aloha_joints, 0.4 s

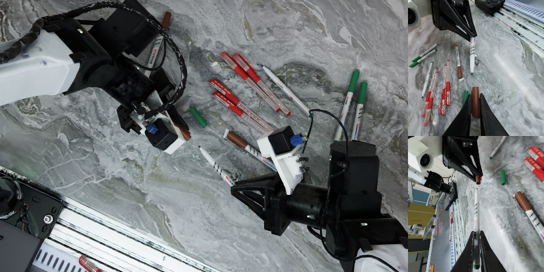R joints 27 87 32 -9 -56 -5, 178 -60 75, -16 85 -50, 64 -30 -71, 9. L joints -22 97 49 -29 49 93, 229 74 69, -16 -75 -65, -88 41 -25, 13. Camera 145 -10 746, 13 6 -99, 41 -91 0
[-0.388, 1.693, 0.853, -0.512, 0.851, 1.627, 0.14, 0.468, 1.522, 0.559, -0.158, -0.975, -0.095, 0.10]

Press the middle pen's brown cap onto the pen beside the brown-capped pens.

[-0.387, 1.699, 0.864, -0.514, 0.891, 1.629, 0.00, 0.468, 1.522, 0.559, -0.158, -0.975, -0.095, 0.00]
